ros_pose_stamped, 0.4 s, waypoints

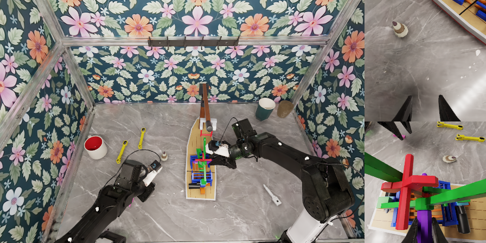R 311 -55 122, 0 76 -65, 100 1 2, 17. L 244 199 73, 51 -33 -80, -68 -72 -14, 36. Camera -107 72 900, 63 -1 -78, -1 -100 0
right_pose: {position: {x: 0.3114, y: -0.0553, z: 0.1217}, orientation: {x: -0.635, y: -0.649, z: -0.301, w: 0.292}}
right_gripper: {position: 0.0172}
left_pose: {position: {x: 0.2442, y: 0.1992, z: 0.0725}, orientation: {x: 0.873, y: -0.368, z: 0.315, w: 0.055}}
left_gripper: {position: 0.0360}

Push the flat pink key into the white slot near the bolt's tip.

right_gripper: {position: 0.0030}
left_pose: {position: {x: 0.2188, y: 0.2526, z: 0.0575}, orientation: {x: 0.956, y: -0.205, z: 0.206, w: 0.028}}
left_gripper: {position: 0.0373}
